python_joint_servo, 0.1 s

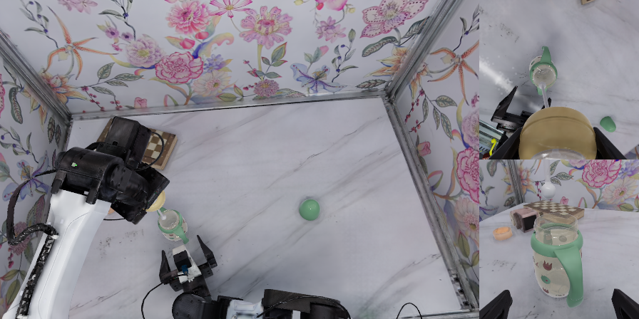R joints 76 132 65 51 56 15, 251 156 73, 93 33 -15, 33 -94 -2, 91. L joints -20 99 113 -91 1 -69, 316 187 269, 21 -8 -97, 74 -64 21, 60. Camera 50 2 902, 47 -2 -88, -8 -100 -2
right.servo_j([1.334, 2.311, 1.136, 0.888, 0.972, 0.258])
right.gripper.move(0.091)
left.servo_j([-0.347, 1.735, 1.965, -1.595, 0.025, -1.201])
left.gripper.move(0.060)

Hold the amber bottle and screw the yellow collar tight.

right.servo_j([1.346, 2.364, 1.167, 0.987, 1.021, 0.180])
right.gripper.move(0.093)
left.servo_j([-0.348, 1.739, 1.964, -1.596, 0.020, -1.197])
left.gripper.move(0.055)
